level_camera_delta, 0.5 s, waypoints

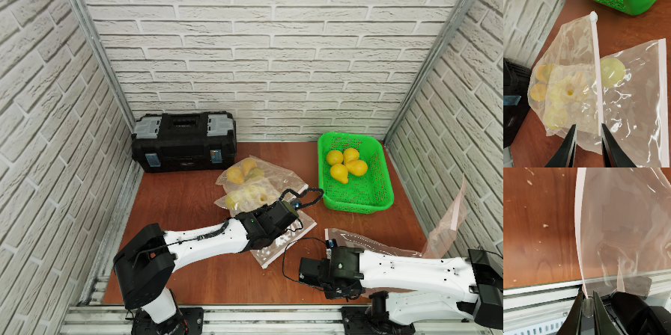R 263 792 205, 29 94 16, 95 -30 8, 12. L 61 746 406, 16 70 69, 57 51 -64, 28. Camera 883, 0 78 63, 100 0 0

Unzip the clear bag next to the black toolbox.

R495487502503498504521 L580499562501499491501
